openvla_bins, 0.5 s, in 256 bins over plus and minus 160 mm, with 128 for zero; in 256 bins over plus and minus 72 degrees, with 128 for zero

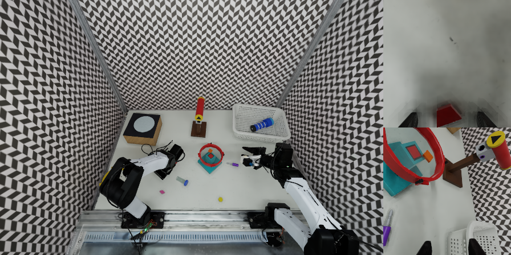R 271 127 802, -64 -24 73, 9 -97 -24, 38. L -164 248 909, -30 40 87, 59 -64 50, 61. Camera 881, 0 -62 -79

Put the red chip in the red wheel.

128 128 128 128 128 128 105 128 128 128 128 128 128 0
